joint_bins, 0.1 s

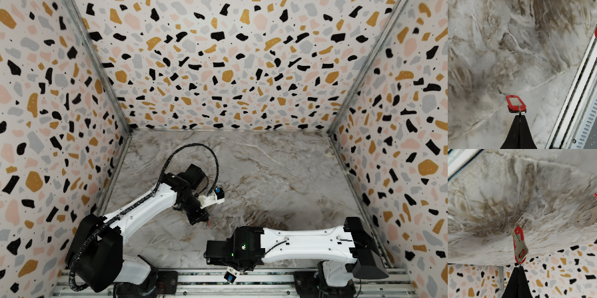R joints 85 97 79 -78 31 -62, 107 -31 146, 51 -13 -85, 48 87 15, 2. L joints -32 82 56 -56 24 30, 189 112 107, -9 -42 -90, -88 -39 27, 2. Camera -121 57 875, 64 -1 -76, 0 -100 2

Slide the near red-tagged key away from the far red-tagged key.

128 128 128 128 128 128 0 121 133 132 125 116 130 0
